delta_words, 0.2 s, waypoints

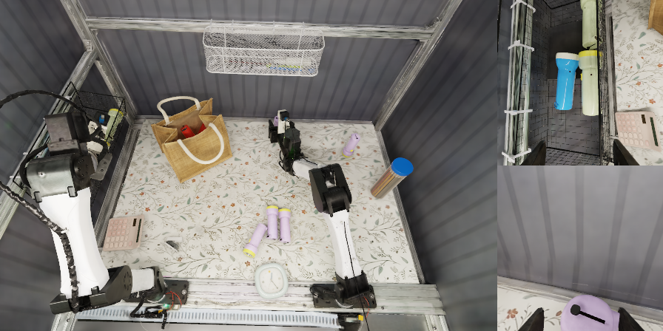R 126 864 757, -22 9 97, 98 0 22, 57. L -410 561 370, -47 69 55, 81 59 -4, 53. Camera 968, 0 85 53, 100 0 0

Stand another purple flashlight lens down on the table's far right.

R down 11 near 2 tipnear 1 tipright 1 open 1 L right 0 tipaway 0 open 1
